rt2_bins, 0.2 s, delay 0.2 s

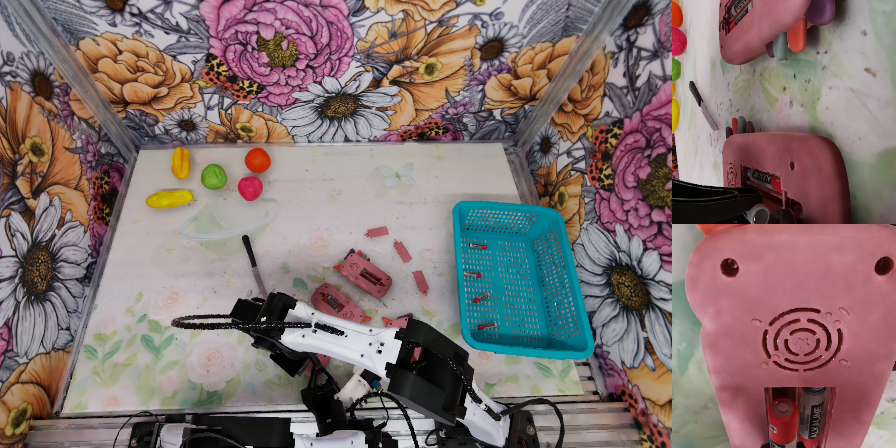R 149 58 38, -10 -13 -99, 78 -63 1, 9. L 124 34 32, 83 24 -50, -39 -37 -84, 0. Camera 31 6 843, 48 -2 -88, -3 -100 1

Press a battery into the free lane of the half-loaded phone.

0 128 128 128 128 128 128 201 128 128 128 128 128 128 255
